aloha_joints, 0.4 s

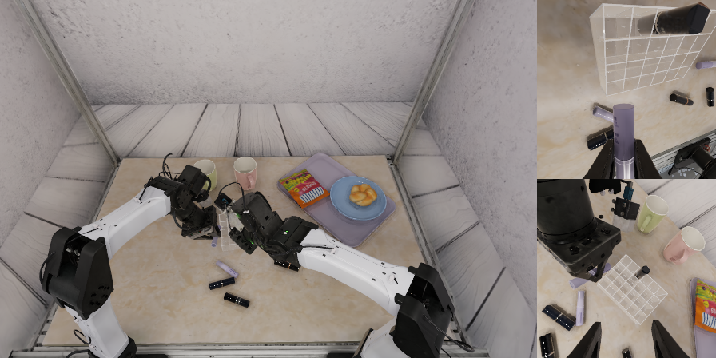R joints 53 87 74 -30 13 -9, 293 13 220, 61 42 -67, 73 -63 27, 45. L joints -23 103 83 -58 21 -33, 321 101 122, 3 -41 -91, 11 -91 41, 16. Camera -129 -57 884, 66 0 -75, 0 -100 0
[-0.410, 1.800, 1.448, -1.018, 0.375, -0.569, 0.17, 0.920, 1.518, 1.284, -0.526, 0.225, -0.164, 0.48]

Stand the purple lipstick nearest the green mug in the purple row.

[-0.503, 1.874, 1.604, -1.070, 0.835, -1.269, 0.00, 1.050, 1.311, 1.209, -0.700, 0.404, -0.234, 0.49]
